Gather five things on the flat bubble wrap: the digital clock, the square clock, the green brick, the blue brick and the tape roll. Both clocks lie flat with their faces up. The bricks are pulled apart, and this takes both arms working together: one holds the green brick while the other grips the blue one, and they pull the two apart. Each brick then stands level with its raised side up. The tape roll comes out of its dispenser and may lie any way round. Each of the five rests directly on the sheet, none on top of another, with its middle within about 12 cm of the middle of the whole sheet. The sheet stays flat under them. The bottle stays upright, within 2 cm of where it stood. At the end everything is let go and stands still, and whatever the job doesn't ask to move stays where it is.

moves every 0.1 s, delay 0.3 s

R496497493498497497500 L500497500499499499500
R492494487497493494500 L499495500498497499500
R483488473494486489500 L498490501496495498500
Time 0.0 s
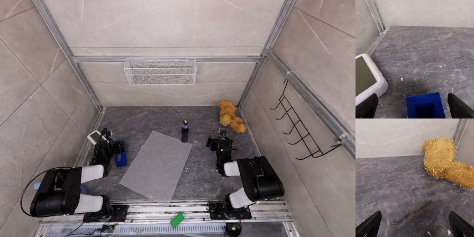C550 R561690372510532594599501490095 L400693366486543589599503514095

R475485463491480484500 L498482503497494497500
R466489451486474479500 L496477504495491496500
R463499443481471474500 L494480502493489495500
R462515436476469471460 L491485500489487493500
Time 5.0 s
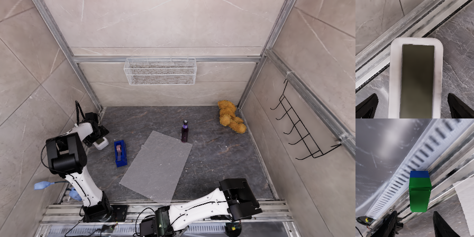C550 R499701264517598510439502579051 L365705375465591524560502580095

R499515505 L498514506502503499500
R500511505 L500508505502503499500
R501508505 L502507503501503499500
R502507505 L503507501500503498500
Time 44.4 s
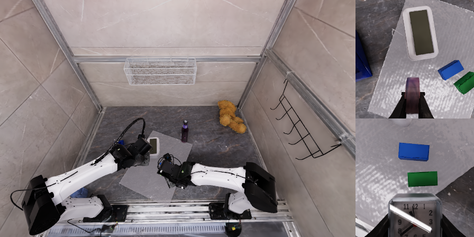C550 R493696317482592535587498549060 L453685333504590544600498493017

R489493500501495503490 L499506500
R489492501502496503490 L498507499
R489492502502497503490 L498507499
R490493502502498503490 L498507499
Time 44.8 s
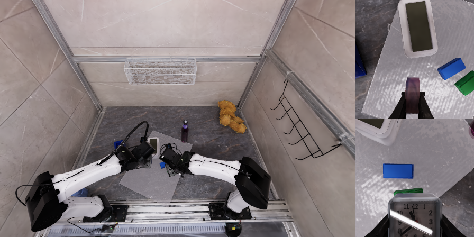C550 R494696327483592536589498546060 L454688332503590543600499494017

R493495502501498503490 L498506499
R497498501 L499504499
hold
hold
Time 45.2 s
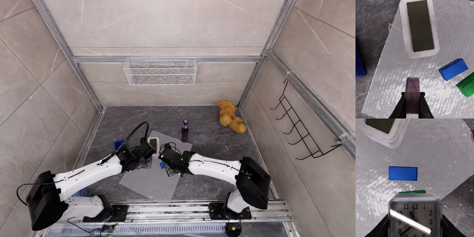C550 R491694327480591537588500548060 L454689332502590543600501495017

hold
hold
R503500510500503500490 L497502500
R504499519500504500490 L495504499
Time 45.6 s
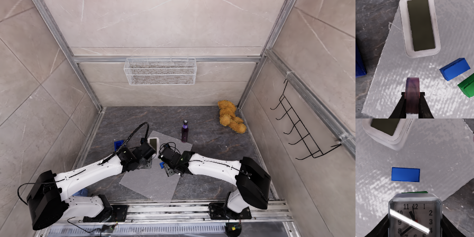C550 R491694327479591536587501549060 L454690331501590543600501495017

R503498539500507499490 L493505499
R502497554501510499490 L493505500500501499490
R496498564500511499490 L494506502
R492500566500511499490 L495507503
R490513554499509498490 L498513503501501497490
R492526541498508498490 L501517503501501496490
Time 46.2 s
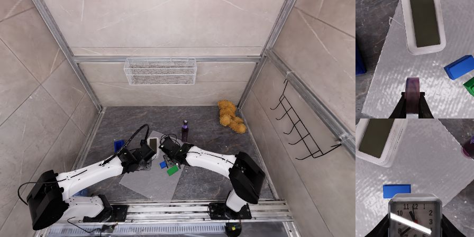C550 R490693340481590539591501541060 L452694330499591542600503495017

R498539520498505497490 L503519503501501496490
R501544509498503498490 L504520504501501497490
R502538504 L505517505501501497490
R504536502 L504515505501501497490
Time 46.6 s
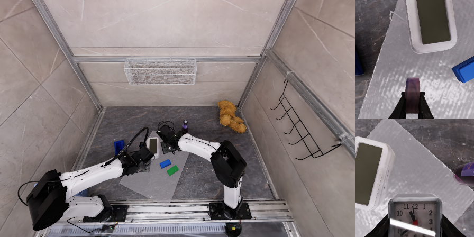C550 R486697358485590541595501533060 L450699330499591542600503495017

R505530501 L504509504501502497490
R504524501 L504506504501502497490
R505517500 L503503504
R505512500 L503501503
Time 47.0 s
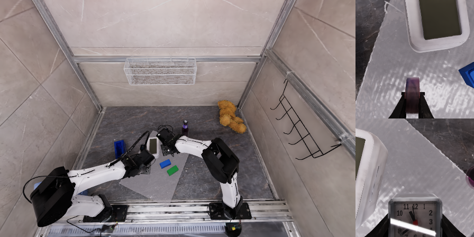C550 R485707359486591540595500532060 L450706330500591542600503495017

R507511498 L501500502
R508512498499502498490
R508512497498502498490
R509512497498502497490
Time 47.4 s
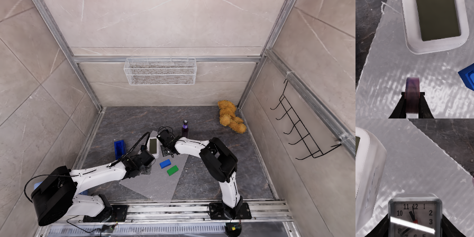C550 R484709360485590541595501532060 L451707331501590544600501495017

R508510497498502498490
R506507498
R504503499
hold
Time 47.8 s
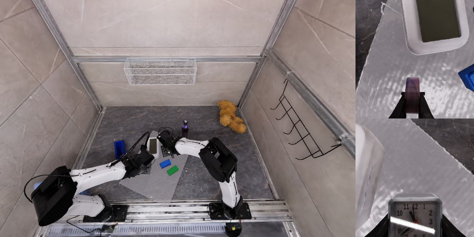C550 R485711359486590541595501532060 L451707331502590543600501495017

hold
hold
R500499501501500500518 L500500500500499500515
R500499501500500499518 L500500500500499500515
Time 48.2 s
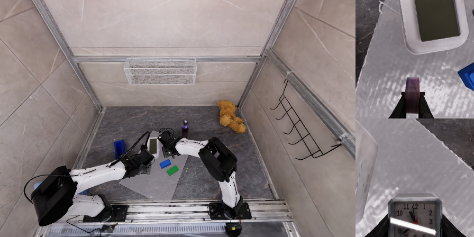C550 R487712359487591540595500531060 L451707331502591542600500494017

R500500501500500499517 L500500500500499500514
hold
hold
hold
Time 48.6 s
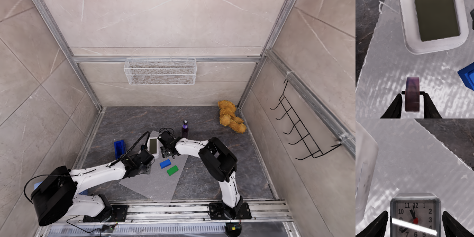C550 R486712359487591540595500530077 L451707331502591542600500494031

R500490500 L500491500
R500481500 L500482500
R499464500 L501465500
R499450500 L502450501
R502445492 L500448493
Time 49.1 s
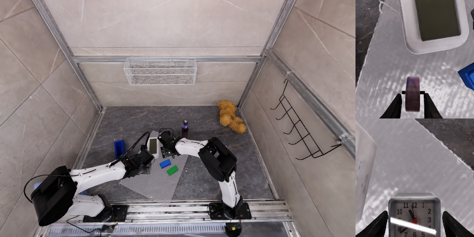C550 R487712359488591540595499530077 L451707330502591542600501494031

R505444484 L496456482
R508454478 L492470474498500503500
R508464477 L492477473498500504500
R505474479 L492482480499499503500
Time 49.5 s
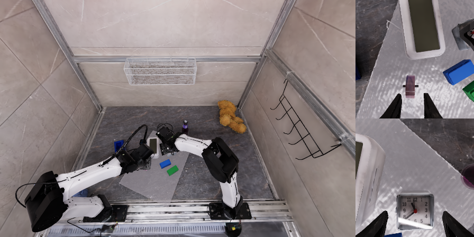C550 R486702359489591539595499530077 L453693332504590544600498495031

R504480482 L493484486
R503485487 L495488492
R502488491 L497490496
R501490493 L498491498
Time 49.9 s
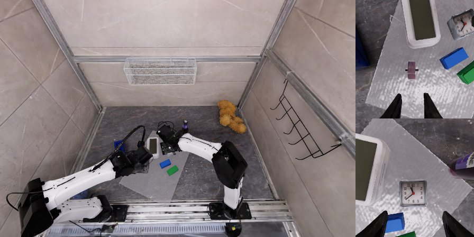C550 R488693355488591540595499530077 L452688325503591542600499493031

R501489494 L499491500
R500489494 L500491500
R500489494 L501491500
R500491495 L501492501
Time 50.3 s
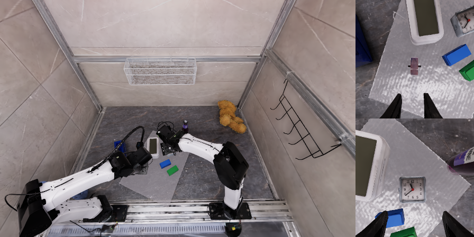C550 R489693354489591539596498529077 L451687323502591541600501495031

R501495496 L500495501
R501500497 L499498500
R501503498
R501503499
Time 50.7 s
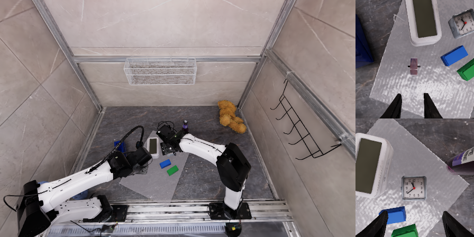C550 R489690353487591540595500530077 L451685323502590543600500494031

R500502500
hold
hold
hold
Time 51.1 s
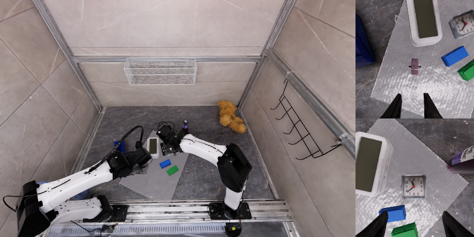C550 R489690352488591540595500530077 L451685323502590543600501495031

hold
hold
hold
hold
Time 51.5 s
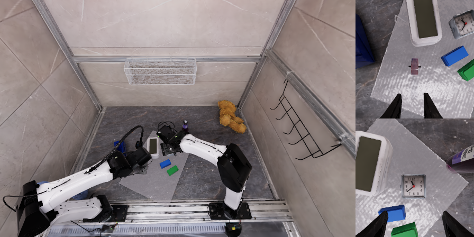C550 R489690352488591540595500530077 L451685323502590543600501495031

hold
hold
hold
hold
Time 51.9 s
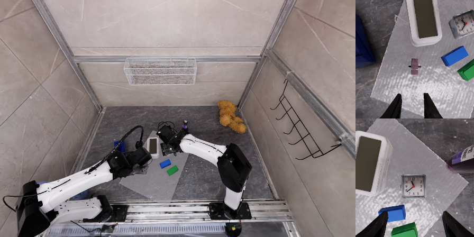C550 R489690352488591540595500530077 L451685323502590543600501495031

hold
hold
hold
hold
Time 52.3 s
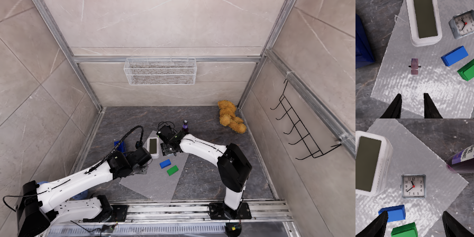C550 R489690352488591540595500530077 L451685323502590543600501495031

done
